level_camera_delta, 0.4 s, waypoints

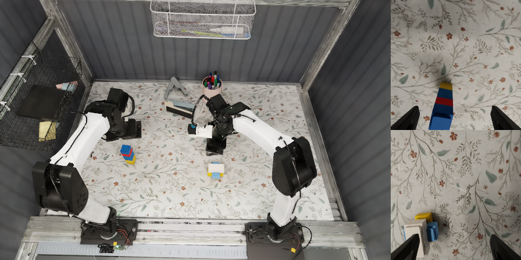R 62 822 460, -31 95 5, 11 -1 99, 84. L -257 787 480, 4 97 26, 99 -6 9, 83. Camera 940, 0 84 54, 100 -1 0

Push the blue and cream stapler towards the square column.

R433524660514519547499 L526529573488440490501
